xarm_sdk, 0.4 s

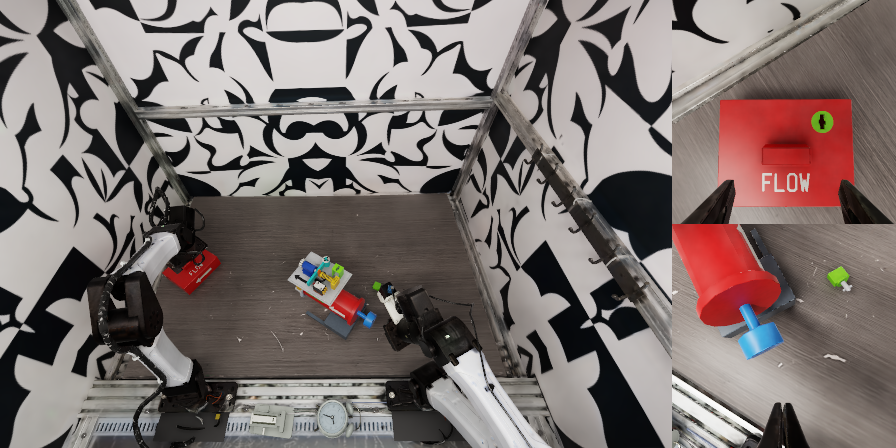R 142 -217 140, 40 29 -87, 49 -87 -7, 0. L 385 420 108, 27 41 -87, 84 -54 0, 71. Camera -133 -87 921, 62 1 -78, 0 -100 -2
right.set_servo_cartesian([141.8, -216.8, 140.2, -175.6, -29.3, 27.4])
right.set_gripper_position(0)
left.set_servo_cartesian([384.7, 419.8, 108.4, -180.0, -29.6, 57.2])
left.set_gripper_position(673)

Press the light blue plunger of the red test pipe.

right.set_servo_cartesian([151.0, -206.5, 114.9, -172.5, -33.5, 22.7])
left.set_servo_cartesian([384.8, 419.9, 108.2, -180.0, -29.5, 57.2])
left.set_gripper_position(678)
